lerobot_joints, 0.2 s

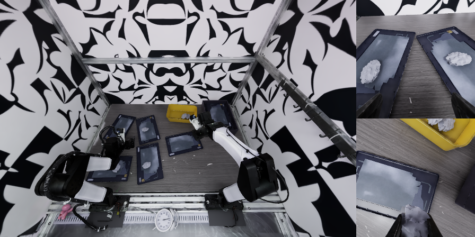R joints 17 89 66 -38 -5 -12, 360 -179 123, 42 23 -88, 51 -86 2, 32. L joints -2 90 19 45 0 1, 374 295 52, 88 -3 -47, -4 -100 -2, 94. Camera -49 -55 801, 62 -1 -78, -1 -100 1
{"right_j1.pos": 17.1, "right_j2.pos": 88.8, "right_j3.pos": 65.7, "right_j4.pos": -37.6, "right_j5.pos": -5.3, "right_j6.pos": -12.4, "right_grip.pos": 34, "left_j1.pos": -2.1, "left_j2.pos": 90.1, "left_j3.pos": 19.1, "left_j4.pos": 45.0, "left_j5.pos": 0.1, "left_j6.pos": 1.3, "left_grip.pos": 100}

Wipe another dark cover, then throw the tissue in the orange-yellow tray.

{"right_j1.pos": 18.8, "right_j2.pos": 96.9, "right_j3.pos": 72.5, "right_j4.pos": -34.9, "right_j5.pos": -4.2, "right_j6.pos": -9.0, "right_grip.pos": 0, "left_j1.pos": -2.1, "left_j2.pos": 90.1, "left_j3.pos": 19.1, "left_j4.pos": 45.0, "left_j5.pos": 0.1, "left_j6.pos": 1.3, "left_grip.pos": 100}
